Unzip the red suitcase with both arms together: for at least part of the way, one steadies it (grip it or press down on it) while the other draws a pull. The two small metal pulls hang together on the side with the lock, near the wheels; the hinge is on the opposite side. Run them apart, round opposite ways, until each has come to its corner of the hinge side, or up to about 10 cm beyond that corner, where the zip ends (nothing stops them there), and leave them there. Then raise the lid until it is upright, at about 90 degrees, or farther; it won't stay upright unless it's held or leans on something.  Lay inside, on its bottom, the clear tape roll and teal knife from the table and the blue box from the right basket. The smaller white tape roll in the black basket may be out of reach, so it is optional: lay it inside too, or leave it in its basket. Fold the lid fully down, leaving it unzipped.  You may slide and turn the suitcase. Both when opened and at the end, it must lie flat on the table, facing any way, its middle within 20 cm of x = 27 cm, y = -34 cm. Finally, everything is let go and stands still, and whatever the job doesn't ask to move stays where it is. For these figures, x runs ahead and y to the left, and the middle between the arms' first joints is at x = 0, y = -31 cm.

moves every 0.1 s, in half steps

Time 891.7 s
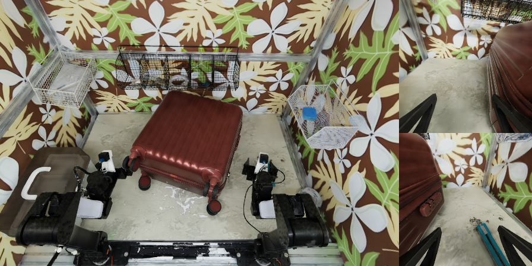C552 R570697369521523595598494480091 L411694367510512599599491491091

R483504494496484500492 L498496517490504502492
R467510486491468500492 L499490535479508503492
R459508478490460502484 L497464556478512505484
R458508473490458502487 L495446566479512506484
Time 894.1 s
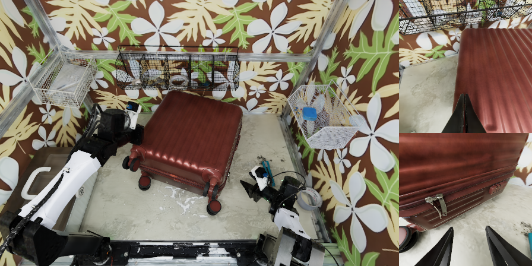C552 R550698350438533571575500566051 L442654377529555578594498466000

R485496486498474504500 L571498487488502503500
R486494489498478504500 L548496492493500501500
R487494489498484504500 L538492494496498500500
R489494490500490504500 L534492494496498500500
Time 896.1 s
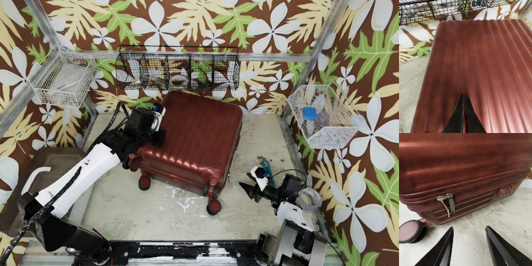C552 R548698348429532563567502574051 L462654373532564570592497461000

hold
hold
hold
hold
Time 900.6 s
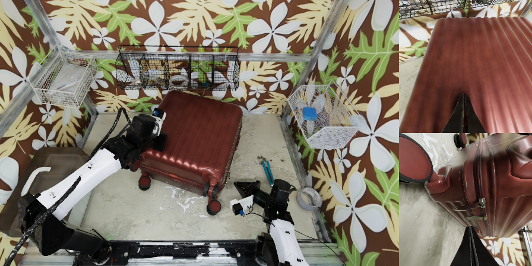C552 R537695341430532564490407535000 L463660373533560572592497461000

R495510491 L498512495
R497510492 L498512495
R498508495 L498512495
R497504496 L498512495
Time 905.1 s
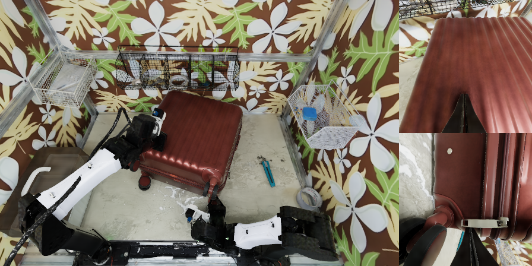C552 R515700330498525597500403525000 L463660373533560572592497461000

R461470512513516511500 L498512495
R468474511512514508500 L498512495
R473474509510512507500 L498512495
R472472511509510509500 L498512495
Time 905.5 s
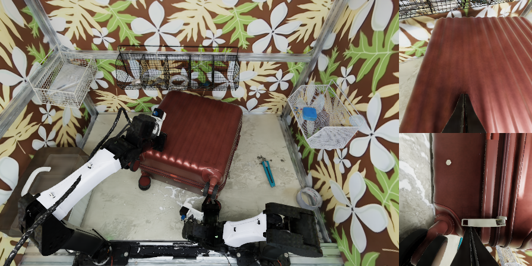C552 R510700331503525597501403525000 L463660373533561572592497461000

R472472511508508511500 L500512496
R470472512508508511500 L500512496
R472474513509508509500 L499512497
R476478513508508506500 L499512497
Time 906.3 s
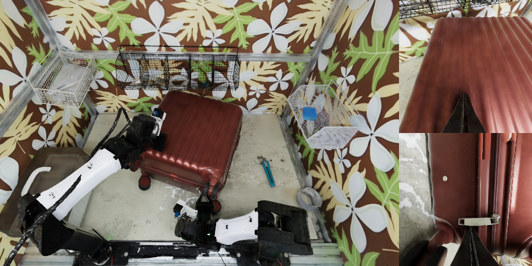C552 R505699332503525597505403524000 L463660373533561572592497461000

R497482505508506502500 L499512497
R497482505508506502500 L499512497
R497482505508506502500 L499512497
R497482505508506502500 L499512497
R500484504508504502500 L499512497
R503490504504504500500 L500512496
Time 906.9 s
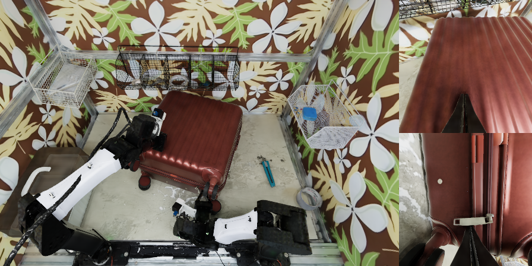C552 R504697333504522597506403522000 L463660373533561572592497461000

R504496502 L500512496
L499512497
L499512497
L499512497
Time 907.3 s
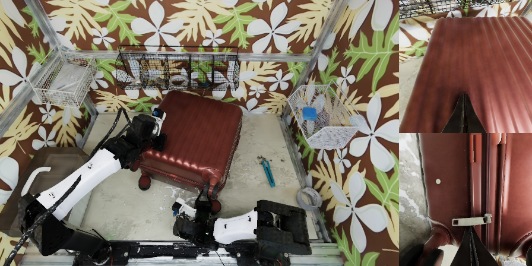C552 R504696333505522597507403521000 L463660373533561572592497461000

R494500504 L500512496
R486500506503502499500 L500512496
R460500514503504499500 L500512496
R434498521500504500500 L499512497
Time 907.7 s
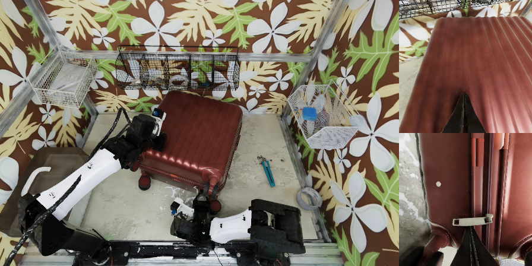C552 R501696334507520598504402519000 L463660373533561572592497461000

R415498528499504502500 L499512497
R411500528499504502500 L499512497
R429502523 L500512496
R430502521 L499512497
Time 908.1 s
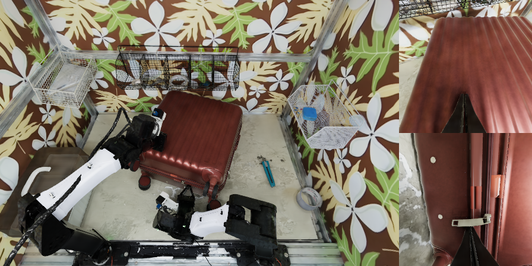C552 R488696338510519598505402518000 L463660373533561572592497461000

R427504522497502501500 L499512497
R435504520 L499512497
R430506520 L500512496
R430506520 L500512496
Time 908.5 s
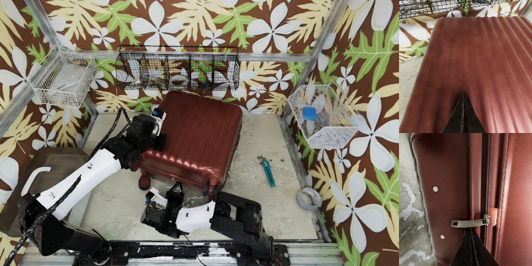C552 R477696342512518598505402518000 L463660373533561572592497461000

R433506519 L500512496
R428508521493496501500 L500512496
R423508521494496499500 L500512496
R431508518494496499500 L499512497
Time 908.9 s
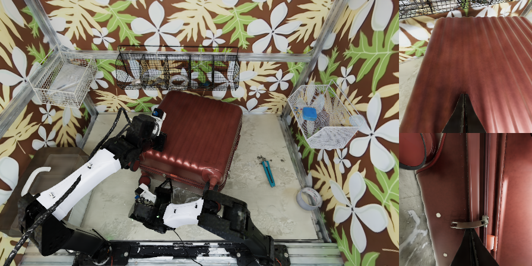C552 R466696346513518598507402517000 L463660373533561572592497461000

R429510519494496499500 L499512497
R428510521495496497500 L499512497
R422510522495498497500 L500512496
R425512522 L500512496
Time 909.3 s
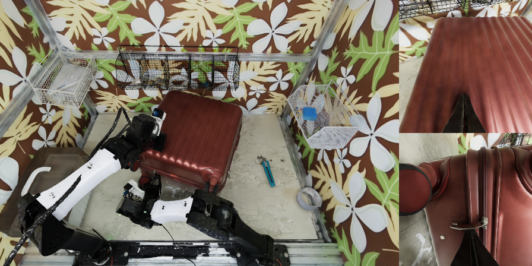C552 R454696349513517598508402516000 L463660373533561572592497461000

R430510520497498496500 L500512496
R433510519499500497500 L499512497
R433510519502500501500 L499512497
R430508520504500502500 L499512497
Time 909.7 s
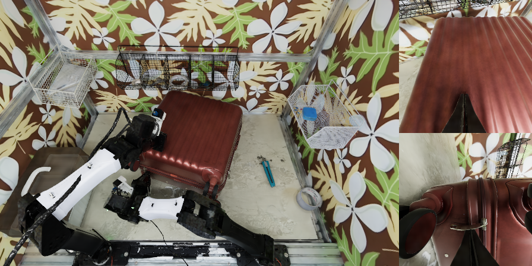C552 R444695353514516598510402515000 L463660373533561572592497461000

R443508517506502501500 L500512496
R451508519508504502500 L500512496
R461508517510506503500 L500512496
R465508517510508503500 L499512497
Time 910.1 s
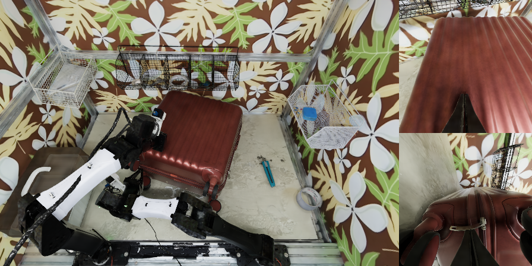C552 R436695356518510598514401508000 L463660373533561572592497461000

R461510526506504505500 L500512496
R457512533 L500512496
R466512530498496504500 L499512497
R471512533491492500500 L499512497
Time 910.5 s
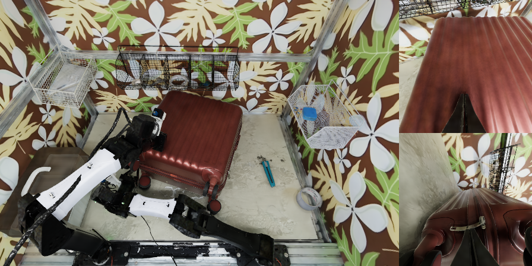C552 R431695360521507598516401504000 L463660373533561572592497461000

R478514532487488496500 L499512497
R479514534482486496500 L500512496
R483520534479484492500 L500512496
R487524531483488494500 L500512496
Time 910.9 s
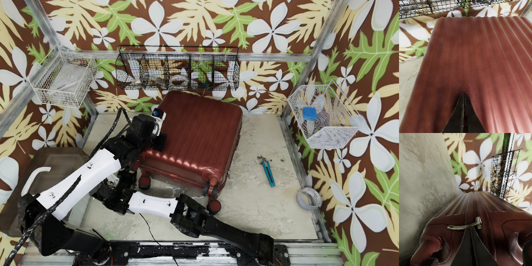C552 R429694362517511598515402508000 L463660373533561572592497461000

R493528532485490495500 L499512497
R497532534487492496500 L499512497
R500534538486492498500 L499512497
R501534543487494498500 L502512496
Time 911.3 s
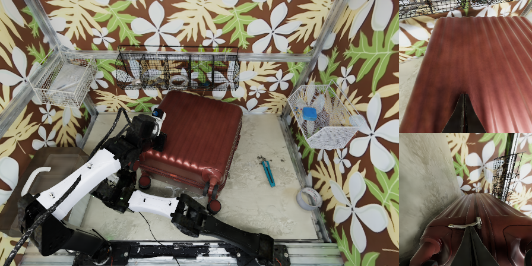C552 R428694363515514598515402511000 L463660373533561572592497461000

R502532541487494498500 L502512496
R505532536490496497500 L499512497
R506532529491498496500 L499512497
R507530528494498495500 L499512497
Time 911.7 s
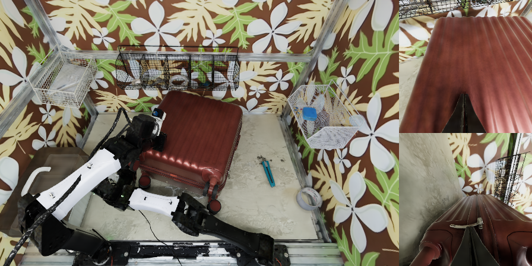C552 R427694365514516598515402513000 L463660373533561572592497461000

R507530526494498495500 L502512496
R508528524494498495500 L499512497
R507522521494500495500 L499512497
R509514518 L499512497
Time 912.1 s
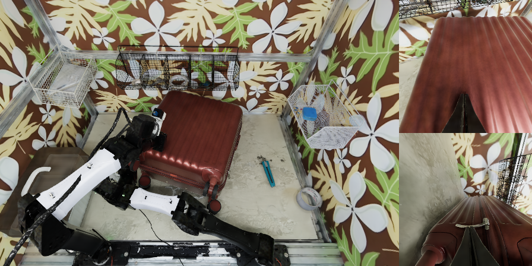C552 R427697366512517598515402515000 L463660373533561572592497461000

R509510513 L499512497
R510510511 L502512496
R511508510 L502512496
R511508510 L499512497
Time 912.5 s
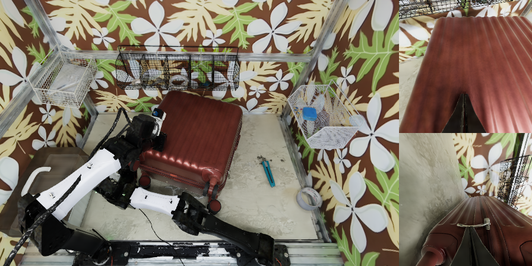C552 R427697367512518598514402517000 L463660373533561572592497461000

R509506509 L499512497
R509506509 L499512497
R509506509 L500512496
R510506507 L499512497
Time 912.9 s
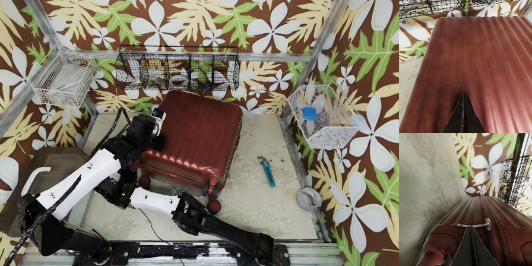C552 R427697367512519597514402517000 L463660373533561572592497461000

R510504507 L499512497
R510504507 L499512497
R510504507 L499512497
R510504507 L502512496
R510506507 L502512496
R510506507 L502512496
R510504507 L499512497
R514500480513512504500 L499512497
R521494452526520510500 L499512497
R531498426521516508500 L499512497
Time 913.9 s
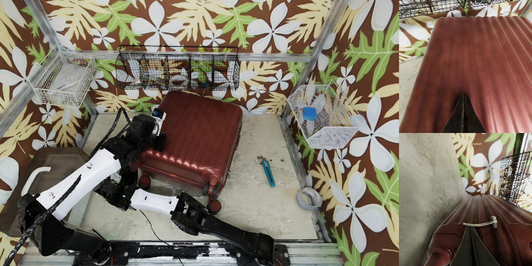C552 R428702366514517598517402514000 L463660373533561572592497460000

R538482403514510502500 L499512497
R533452418512506503500 L499512497
R536448426506502501500 L498512499
R530442434500494504500 L498512499
